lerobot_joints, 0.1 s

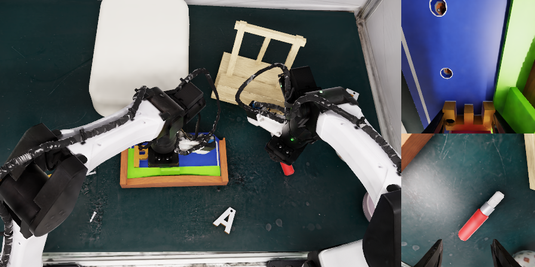R joints 12 92 63 -59 0 -39, 279 -246 88, 5 1 -100, 77 -63 3, 58. L joints -45 120 89 -58 0 44, 281 29 37, 0 0 -100, -100 -2 0, 54. Camera -5 5 860, 38 -7 -92, -3 -100 7
{"right_j1.pos": 11.9, "right_j2.pos": 91.7, "right_j3.pos": 63.4, "right_j4.pos": -58.8, "right_j5.pos": -0.4, "right_j6.pos": -38.9, "right_grip.pos": 62, "left_j1.pos": -44.8, "left_j2.pos": 120.5, "left_j3.pos": 88.7, "left_j4.pos": -58.3, "left_j5.pos": 0.1, "left_j6.pos": 44.4, "left_grip.pos": 57}

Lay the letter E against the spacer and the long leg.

{"right_j1.pos": 11.9, "right_j2.pos": 91.7, "right_j3.pos": 63.4, "right_j4.pos": -58.8, "right_j5.pos": -0.4, "right_j6.pos": -38.9, "right_grip.pos": 60, "left_j1.pos": -44.7, "left_j2.pos": 120.6, "left_j3.pos": 88.8, "left_j4.pos": -58.4, "left_j5.pos": 0.1, "left_j6.pos": 44.9, "left_grip.pos": 73}
